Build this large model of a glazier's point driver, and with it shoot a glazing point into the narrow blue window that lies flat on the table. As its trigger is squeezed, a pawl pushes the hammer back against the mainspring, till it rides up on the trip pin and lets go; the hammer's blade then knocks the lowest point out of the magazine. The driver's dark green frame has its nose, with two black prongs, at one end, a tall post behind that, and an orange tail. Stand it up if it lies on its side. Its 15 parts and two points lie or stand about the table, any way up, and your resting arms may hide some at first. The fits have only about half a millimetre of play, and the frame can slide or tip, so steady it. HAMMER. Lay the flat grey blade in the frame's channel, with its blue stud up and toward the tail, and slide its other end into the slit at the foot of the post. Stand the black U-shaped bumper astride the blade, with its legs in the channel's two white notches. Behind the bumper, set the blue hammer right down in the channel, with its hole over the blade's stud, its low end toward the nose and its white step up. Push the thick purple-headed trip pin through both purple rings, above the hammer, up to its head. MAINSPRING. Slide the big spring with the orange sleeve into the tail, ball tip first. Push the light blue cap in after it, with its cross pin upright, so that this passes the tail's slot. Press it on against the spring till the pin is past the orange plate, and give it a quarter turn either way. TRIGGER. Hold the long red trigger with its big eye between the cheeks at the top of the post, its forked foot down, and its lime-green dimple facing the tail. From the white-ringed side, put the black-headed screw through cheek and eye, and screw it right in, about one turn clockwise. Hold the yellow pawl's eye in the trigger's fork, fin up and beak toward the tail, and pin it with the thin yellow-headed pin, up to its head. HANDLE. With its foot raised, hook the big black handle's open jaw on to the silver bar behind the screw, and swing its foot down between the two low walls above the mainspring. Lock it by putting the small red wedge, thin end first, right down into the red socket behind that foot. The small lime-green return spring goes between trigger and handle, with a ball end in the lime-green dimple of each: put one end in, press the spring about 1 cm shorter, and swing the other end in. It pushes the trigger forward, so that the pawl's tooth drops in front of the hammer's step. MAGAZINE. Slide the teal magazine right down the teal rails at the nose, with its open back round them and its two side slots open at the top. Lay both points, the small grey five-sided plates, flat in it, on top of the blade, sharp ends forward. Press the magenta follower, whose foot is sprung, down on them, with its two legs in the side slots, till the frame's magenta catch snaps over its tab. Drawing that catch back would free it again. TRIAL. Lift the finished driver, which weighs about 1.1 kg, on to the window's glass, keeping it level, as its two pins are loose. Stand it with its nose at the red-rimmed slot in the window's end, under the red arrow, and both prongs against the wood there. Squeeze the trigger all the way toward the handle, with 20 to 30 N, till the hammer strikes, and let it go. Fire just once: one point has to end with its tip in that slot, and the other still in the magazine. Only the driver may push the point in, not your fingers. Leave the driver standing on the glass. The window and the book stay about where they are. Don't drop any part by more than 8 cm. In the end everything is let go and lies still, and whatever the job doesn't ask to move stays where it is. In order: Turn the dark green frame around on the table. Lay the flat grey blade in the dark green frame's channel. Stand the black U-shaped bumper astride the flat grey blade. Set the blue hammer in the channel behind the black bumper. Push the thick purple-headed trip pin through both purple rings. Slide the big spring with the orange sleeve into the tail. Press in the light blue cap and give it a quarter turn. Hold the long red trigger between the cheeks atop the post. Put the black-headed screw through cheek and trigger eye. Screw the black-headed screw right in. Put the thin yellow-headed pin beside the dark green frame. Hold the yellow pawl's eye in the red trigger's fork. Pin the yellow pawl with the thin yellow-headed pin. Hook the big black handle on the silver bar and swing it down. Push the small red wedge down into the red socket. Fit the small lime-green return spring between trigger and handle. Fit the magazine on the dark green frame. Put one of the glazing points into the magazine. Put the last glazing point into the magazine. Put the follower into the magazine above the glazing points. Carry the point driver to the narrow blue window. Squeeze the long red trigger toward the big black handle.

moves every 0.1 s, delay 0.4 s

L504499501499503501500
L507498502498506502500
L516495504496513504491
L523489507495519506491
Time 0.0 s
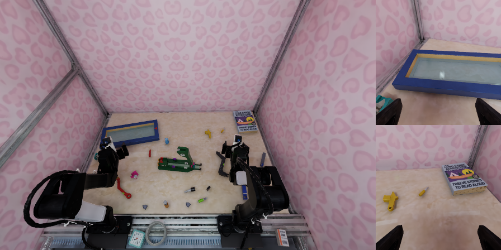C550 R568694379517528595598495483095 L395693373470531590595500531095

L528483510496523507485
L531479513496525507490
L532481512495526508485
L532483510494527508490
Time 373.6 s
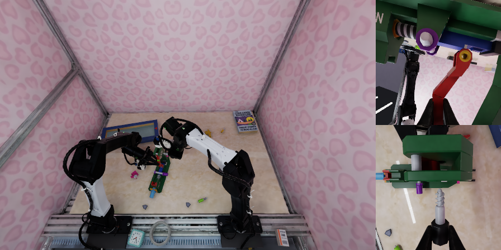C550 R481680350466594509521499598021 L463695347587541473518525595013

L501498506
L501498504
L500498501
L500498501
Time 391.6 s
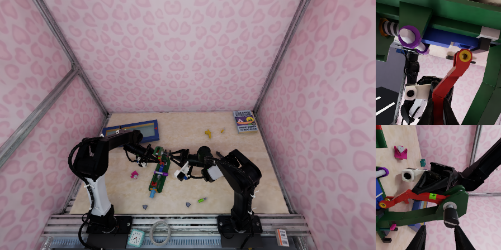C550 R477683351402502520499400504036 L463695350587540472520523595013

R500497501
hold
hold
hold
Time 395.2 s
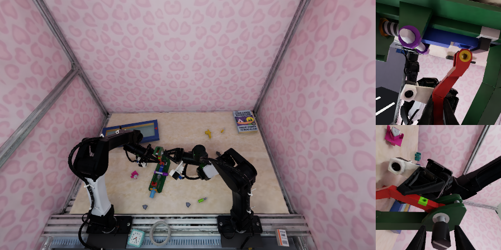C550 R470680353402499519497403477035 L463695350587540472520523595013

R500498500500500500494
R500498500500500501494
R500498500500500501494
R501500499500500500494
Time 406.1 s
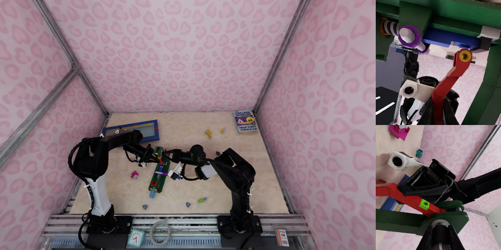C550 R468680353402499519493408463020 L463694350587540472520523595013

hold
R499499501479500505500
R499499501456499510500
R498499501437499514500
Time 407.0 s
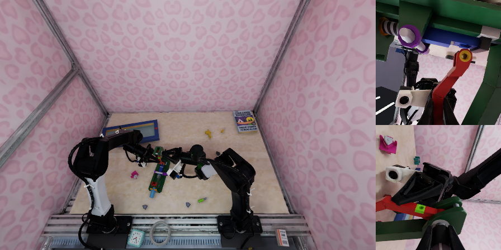C550 R467679353402499520503400507020 L463694350587540472520523595012

R499502502416499517500
R498503501416499517500
R498503501416499517500
R498503501416499517500
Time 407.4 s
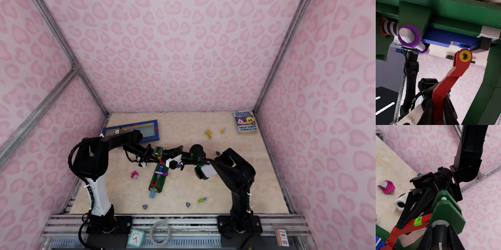C550 R467679353402499521516434573020 L463694350587540472520523595013

R498503500415499518500
R498503500416498518500
R497503499416498518500
R497503499417498518500
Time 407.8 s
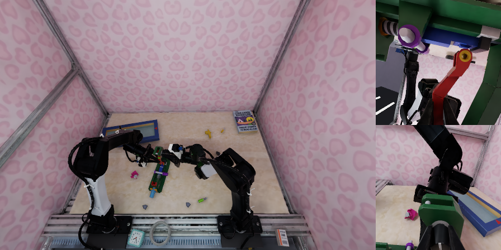C550 R467679354402500522522507597020 L463694350587540472520523595013

R497503499417498518500
R497503498418498518500
R497502498418498518500
R497502498418498518500
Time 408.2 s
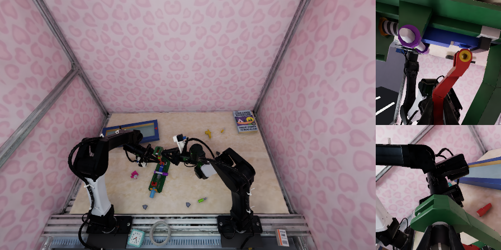C550 R467679354403501523515578561020 L463694350587540472520523595013

R497501498441498513500
R497500498463498508500
R498500498481499505500
R498500498490499503500
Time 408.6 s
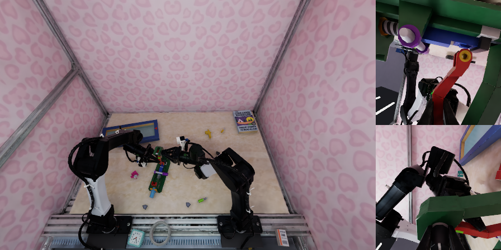C550 R467680354403502522500599487020 L463694350587540472520523595013

R497500498494499502500
R498500498495499502500
R498500498497499501500
R498499499
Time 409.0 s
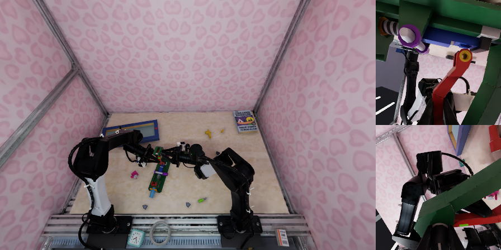C550 R467680354402503521494592461020 L463694350587540472520523595013

R498500499
R498500499
R498499499
R498499499
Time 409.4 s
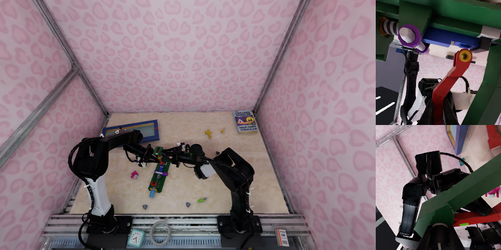C550 R467680354402503521493590457020 L463694350587540472520523595013

R498499499
R498499499501499500514
R499499499501500500510
R500500499501500500505
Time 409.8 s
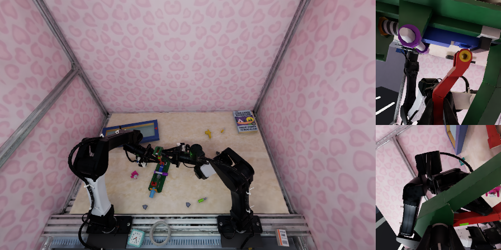C550 R467680354402502521493590457020 L463694350587540472520523595013

hold
hold
hold
hold
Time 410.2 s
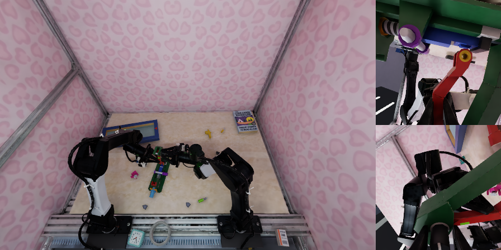C550 R466680354402502521492589455030 L463694350587540472520523595013

hold
hold
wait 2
R500501500523500495500
R500501500544501491500
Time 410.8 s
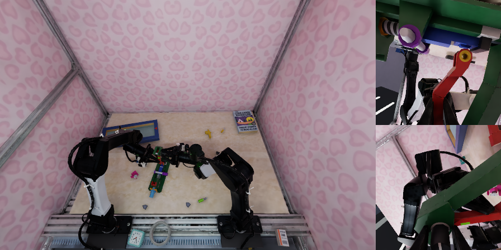C550 R466680354402502521492589456030 L463694350587540472520523595013

R500501500562501487500
R500502501571502485500
R500503501553502488500
R501503502533502492500
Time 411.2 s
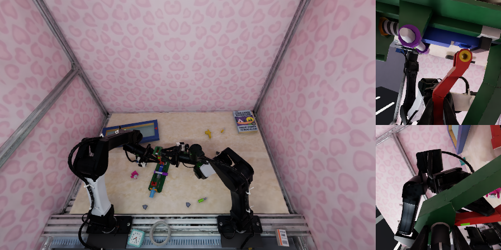C550 R466679354402502520495596471030 L463694351587540472520523595013

R501503503516502496500
R501502503507501498500
R501502503503501499500
R501502503
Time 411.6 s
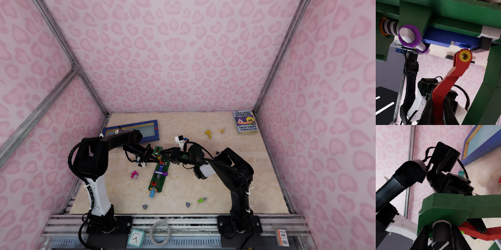C550 R466679353402501520506596526030 L463694351587540472520523595013

R501502503
R501502503
R501502503
R501502503
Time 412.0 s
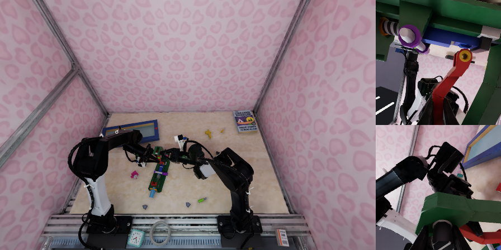C550 R465679353402501520508594533030 L463694351587540472520523595013

R501502503
R501502503
R501502502
R501502502498501500495
R501502503498501500495
R501501502498501500494
R501500502499501500494
R501500502499501500494
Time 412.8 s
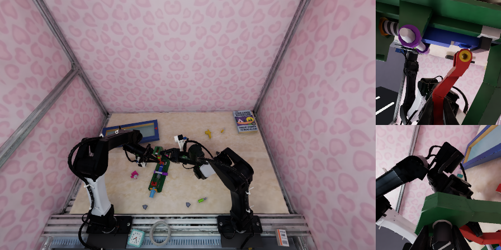C550 R466679353402501520508594533028 L463694351587540472520523595013

R501500501499501500494
R500500501499501500494
R500500501499501500495
R500500501499501500495
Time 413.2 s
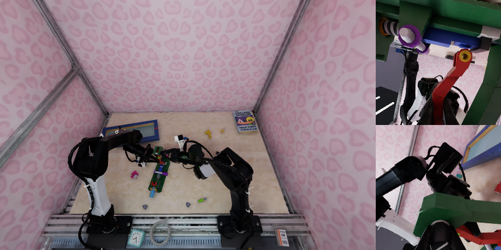C550 R466680353402501521508594533020 L463694351587540472520523595013

R500500501499501500507
hold
hold
hold
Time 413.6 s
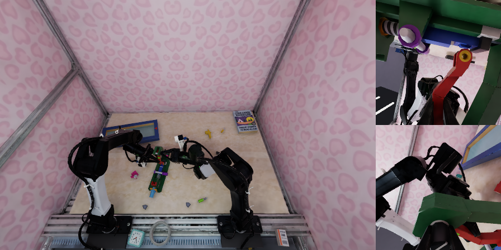C550 R466680353402501521508594533020 L463694351587540472520523595013

R500500501477500504500
R500500501455500509500
R500500501436499513500
R499500501426499515500
R499500501442499511500
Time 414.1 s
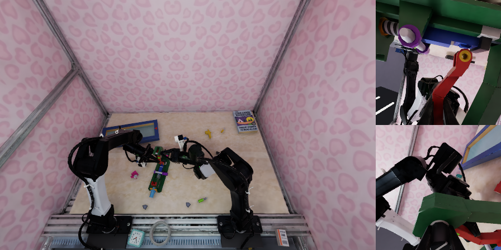C550 R466680353402501521508595532020 L463694351587540472520523595013

R499501500462499507500
R499501499480499503500
R499501499489499501500
R499501499494499500500
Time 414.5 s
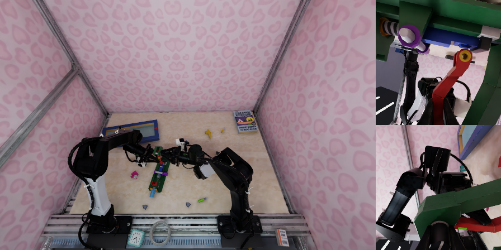C550 R466680354402501521496597474021 L463694351587540472520523595013

R499501499495499500500
R499501499496499500500
R499501499497499500500
R499501499
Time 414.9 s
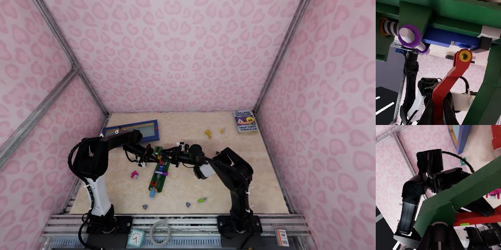C550 R466680354402501521493592461020 L463694351587540472520523595013

R499501499
hold
hold
hold
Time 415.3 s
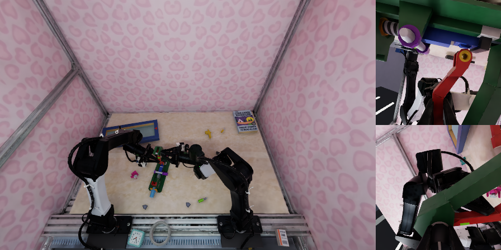C550 R466680354402501521492591459020 L463694351587540472520523595012

R499501499500499499514
R499501499500499499514
R499501498501499499509
R499500497
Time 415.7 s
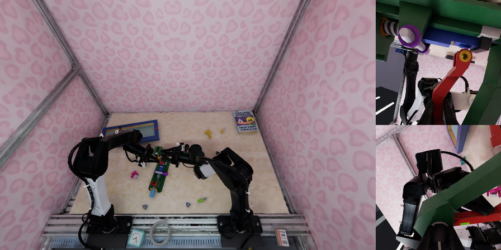C550 R466680354402501521492590458020 L463694351587540472520523595012

R499500497503499499500
R499500498503499499500
R499500498504499499500
R499499497504499499500
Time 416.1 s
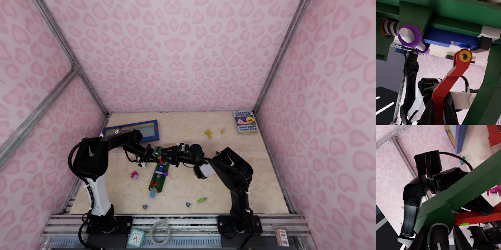C550 R466680354402502521492589455033 L463694351587540472520523595013

R499500498504499499500
R499500497504499499500
R499499497504499499500
R499500498504499499500
R499500498504499499500
R499500497504499499500
R499499498504499499500
R499499498504499499500
R499500498504499499500
R499500498504499499500
R499500498504499499500
R499499497504499499500 L500500500499500500514
R499499498504499499500 L500500500499500500510
R499500498503499499500 L500500500499500500508
R501498498503499500500 L497498504499498498500
R501497498 L495497505499497498500
R501497499 L496497505499497497500
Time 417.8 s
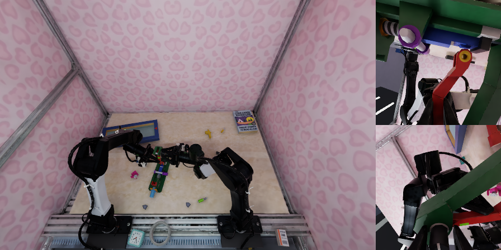C550 R465680354402503521493589455033 L464695349586542470522523595023

R501497499 L497497504499497497500
R501497500 L498497503499498498500
R501497499 L500496501
R501497499 L501497501
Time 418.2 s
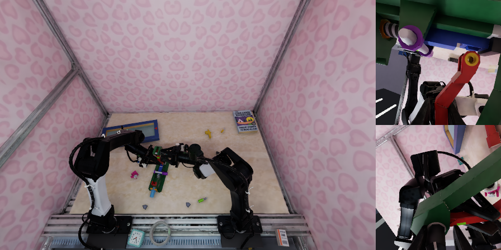C550 R465681354402503520494590456033 L464695349585542470522523595022

R501497500 L501497500
R501497499 L501498501
R501498499 L501498501
R501497499
